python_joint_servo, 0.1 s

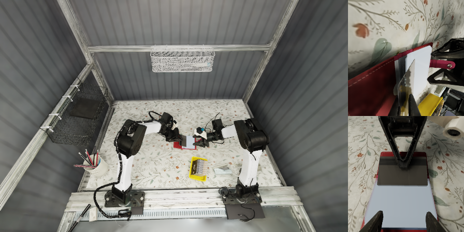R joints 9 117 52 1 -58 -60, 340 -100 25, 8 88 -47, 100 -10 0, 52. L joints -28 122 76 -21 41 -32, 345 -4 34, -6 -71 -70, -6 -70 71, 11. Camera -148 42 876, 64 -1 -77, -2 -100 -1
right.servo_j([0.160, 2.036, 0.908, 0.024, -1.012, -1.048])
right.gripper.move(0.052)
left.servo_j([-0.495, 2.126, 1.326, -0.374, 0.710, -0.554])
left.gripper.move(0.011)

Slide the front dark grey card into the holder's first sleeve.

right.servo_j([0.167, 2.056, 0.900, 0.014, -0.972, -1.063])
left.servo_j([-0.482, 2.136, 1.336, -0.435, 0.700, -0.530])
